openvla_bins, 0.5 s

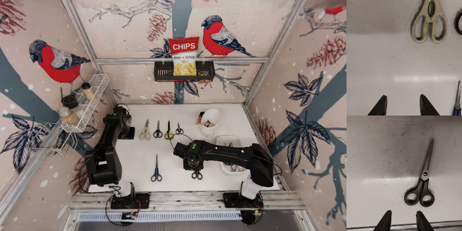R 109 296 803, 5 57 82, 100 0 -6, 29. L -271 138 869, 1 49 87, 100 0 -1, 38. Camera 883, 0 -65 -76

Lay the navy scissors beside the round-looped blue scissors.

183 117 133 130 129 134 83 128 128 128 128 128 128 112
